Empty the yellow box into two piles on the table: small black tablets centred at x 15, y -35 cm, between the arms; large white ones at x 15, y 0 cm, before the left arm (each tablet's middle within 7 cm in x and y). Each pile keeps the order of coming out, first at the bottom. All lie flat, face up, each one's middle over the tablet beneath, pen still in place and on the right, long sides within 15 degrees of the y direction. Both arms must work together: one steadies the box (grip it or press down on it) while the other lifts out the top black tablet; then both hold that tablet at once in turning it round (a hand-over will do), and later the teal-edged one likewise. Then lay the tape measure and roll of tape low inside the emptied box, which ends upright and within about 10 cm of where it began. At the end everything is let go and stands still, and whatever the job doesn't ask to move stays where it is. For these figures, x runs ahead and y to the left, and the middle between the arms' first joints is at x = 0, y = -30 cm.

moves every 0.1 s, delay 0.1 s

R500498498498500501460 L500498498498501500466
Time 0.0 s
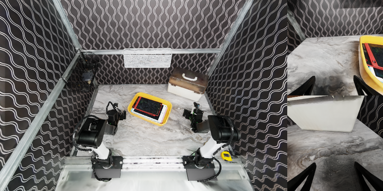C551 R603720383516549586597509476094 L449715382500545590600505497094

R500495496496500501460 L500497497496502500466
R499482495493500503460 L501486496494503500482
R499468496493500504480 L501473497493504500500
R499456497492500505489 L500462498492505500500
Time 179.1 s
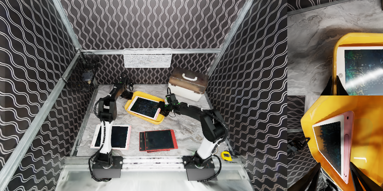C551 R529708380440571537562570465071 L472715413527594522589485456009

R471448527527508525500 L506500497496500495493
R469460520523506520500 L506500497497500495493
R472462516520502516500 L508500497497500495493
R478464514516500513500 L512500496497501494493
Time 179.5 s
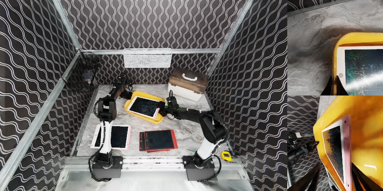C551 R526706383436558551549581469071 L470715413525594522589486457009

R484468513513500511500 L512500496496501494493
R488472510511499509500 L512500496497501494493
R488475508509499508500 L512500496497501494493
R489477506508499507500 L512500496497501494493
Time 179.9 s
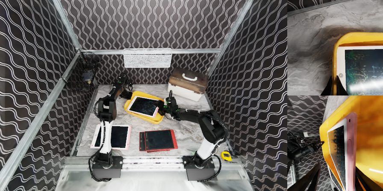C551 R523703384434552555545585473071 L470715413525594522589486457009

R490480506508499506500 L512500496497500494493
R493483505506499504500 L511500496497500494493
R495487504505499503500 L511500497498501494493
R498492503503499502500 L511500497498501494493
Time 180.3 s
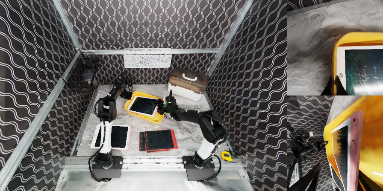C551 R521700386432546557541588478071 L470715413525594521589486457009

R499494502 L510500497498500495493
R499497501 L507499498499500497493
L505499499
L504499499
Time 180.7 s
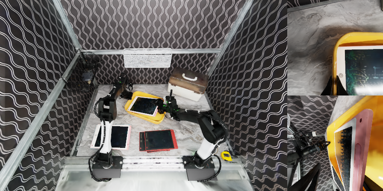C551 R521698386431544558540589480071 L472715413529594520588482457009

L503499500
hold
hold
L499499501
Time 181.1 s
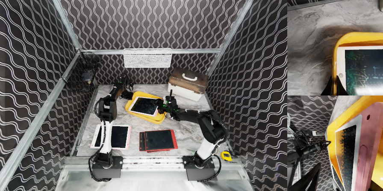C551 R520698386430543557540590480071 L473715412530594519588481457009

L498499501
L498499501
L498499500
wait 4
R500501499499500499460 L500499500
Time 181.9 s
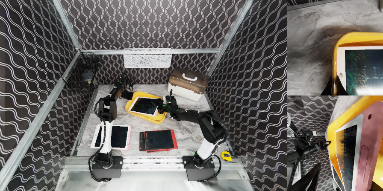C551 R520698386430543557540590480071 L473715412530594519588481457009

R500501499500500499460 L501499500
R500500500500501500460
R501500500500501500468
R501498501500501501477
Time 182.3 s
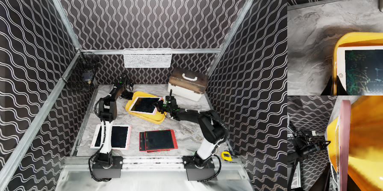C551 R520698386431544557540589480014 L473715412530594519588481457009

R500497501
R502489499503499505500
R504482496504498508500
R515475488505497512496
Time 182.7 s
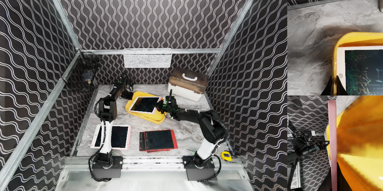C551 R521698386431545557541589479005 L473715412530594519588480457009

R526467479506496515496
R536455472506496516496
R539443471508495517496 L497500501
R528437462508488515496 L496499501
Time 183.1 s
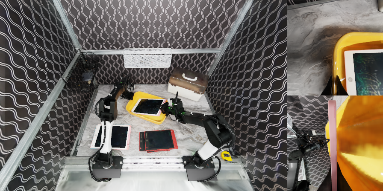C551 R531696380427541555534591477005 L474715412530593519588480457009

R518443450507480513496 L496500501
R507462431504471509496 L496500501
R503481417502464507496 L496500501
R496498422501469503496 L496500501
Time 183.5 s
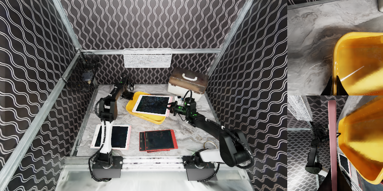C551 R539679368416527547525596490005 L474716412530593519588480457009

R490503432501475501496 L496500501
R470504454503488501496 L496500501
R453502470504497502496 L497500500
R436505478504503502496
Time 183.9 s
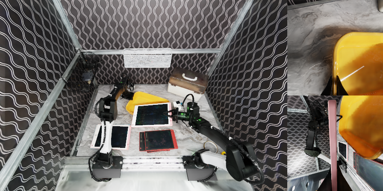C551 R534680351408527529527596495005 L474716412530593519588480457009

R432504488504509503496
R430505494503511503496
R429505495503511503496
R430501498504509504496
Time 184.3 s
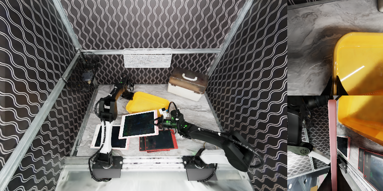C551 R507691338409535523535594494005 L474715412530593519588480457009

R429492502506507507496
R432490506507505509496
R434492506506504509496
R436496505505503508496
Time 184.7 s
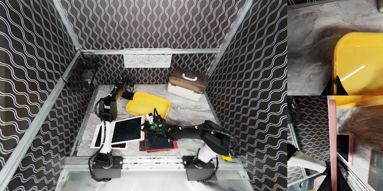C551 R488698335411539522539592495005 L474715412530593519588480457009

R436499503504502508496
R441498502504502508496
R448501500503502508496
R463504499502502507496
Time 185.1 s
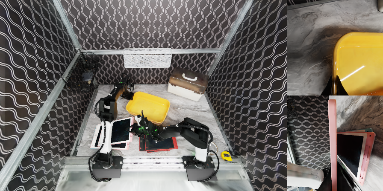C551 R466703334409536522537593498005 L474715412530593519588480457009

R474508498501502506496
R483512498500502504496
R487515497499502502496
R491516496
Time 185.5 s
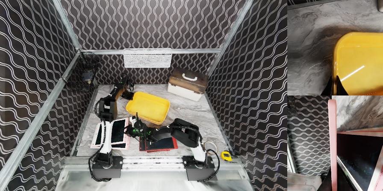C551 R458706334408532522533594500005 L474715412530593519588480457009

R495518495
R498516496
R500514497499501497496
R501512498499501497496
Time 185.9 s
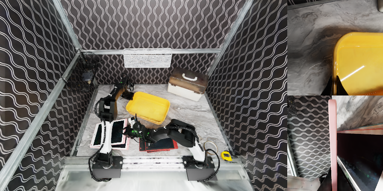C551 R457708333407530522531595499005 L474715412530593519588480457009

R502512498499501497496
R502512498499501497496
R502512498499501497496
R502511498499501497496
R502511498499501497496
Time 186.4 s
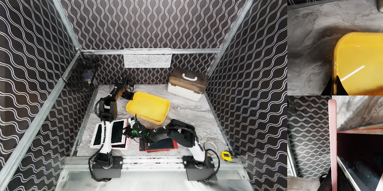C551 R456708333407530522531595499005 L474715412530593519588480457009

R502510499499501497496
R503510500499501497496
R503509500500500497496
R503509500500500497496
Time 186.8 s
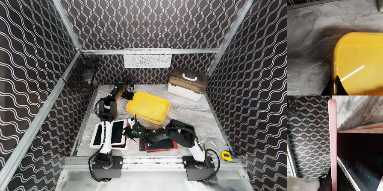C551 R456708333407530523530595499005 L474715412530593519588480457009

R503509500499500497496
R503508500499500497496
R503508500499500497496
R503508500500500497496
R503508500500500497496
R503508500500500497496
R503508500499500497496
R503508500500500497496
R503507500500500497496
R503507500500500497496
R502506500
R502506500
R502505500
R503508500499500496536 L500499501500500500540
R505510499498500495536 L500500501500500500540
R506505500497501495525 L500499501500500499540
R500479503498501502500 L502497506502500499514
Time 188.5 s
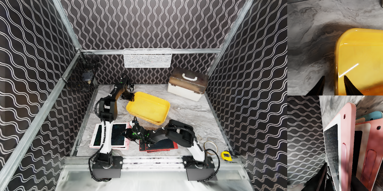C551 R460720331413544521545589496039 L474716410529594516588480457049

R505478505495502498500 L502493504502500499508
R511485505492502491500 L502490502500500499500
R517490505490503487500 L502479499
R521495505489503484500 L503467498499500499500
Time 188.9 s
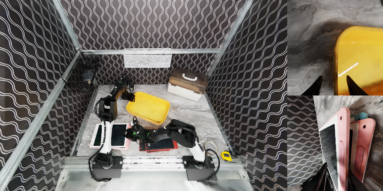C551 R463721331417553519553585494040 L474716409528595514588480458060

R526497503489503482500 L503458499501501499500
R530498500489503480500 L502451499502501498500
R532488498490503479500 L494452495503502498500
R532479496491503479500 L487453490504502498500
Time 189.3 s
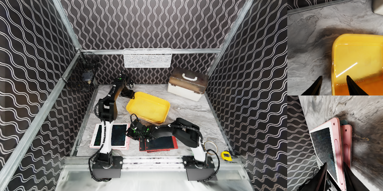C551 R469721331430569515568572488040 L474705409529595515588480457060

R537460498492503483500 L478453486505501497500
R533435503496503491500 L470447485507500496500
R541417511502500498500 L473452488507499496500
R547410517508497502500 L480462492506499496500
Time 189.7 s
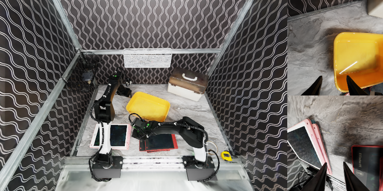C551 R485721328455589506587545482040 L466694405529594517588481457060

R557421522514492501500 L493478496504500497500
R565437524518488498500 L501489497502501497500
R572456522520484492500 L503491499502501497500
R574465522520482489500 L503490500502501497500
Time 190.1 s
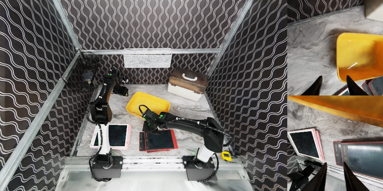C551 R508704333464593510593537493040 L462689404529594519588482457060

R573467523519479489500 L503489501503501497500
R573466524518478489500 L503489501503501497500
R572467526516477489500 L502489502503500498500
R571468525514476489500 L501489502503500498500
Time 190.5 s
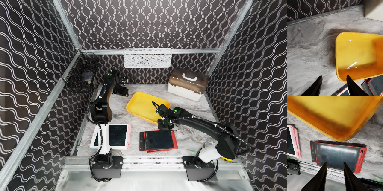C551 R536700337482597513597516515040 L463689403530593519588480456060

R568471524512478490500 L500490502503500499500
R567474523510479491500 L500492502
R564480513509484495500 L499494503
R563487504509488497500 L499497503
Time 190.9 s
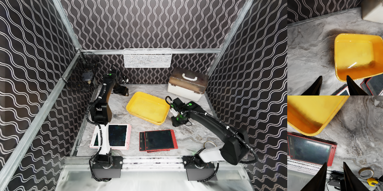C551 R562697341496599510594501534040 L463687403532593520587480456060

R561494491509492500500 L499500502
R560499484509494502500 L499503500
R558502484511495504500 L500503500
R557504486512495505500 L500503500
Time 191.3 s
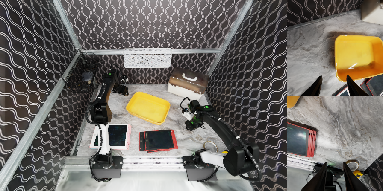C551 R587700333501600504592497538040 L463686404532592522587480456060

R554504491514494505500 L500503500
R553504495515493504500 L500503500
R555504498517494502500 L500503500
R559505499518494500500 L500503500
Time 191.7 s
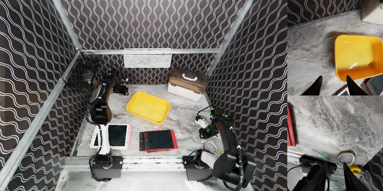C551 R607705320496600500594504535040 L463686404532592522587480456060

R563506499519497497500 L500503500
R567507499518499495500 L500503500
R558504503517502494500 L500503500
R550501506515505492500 L500503500
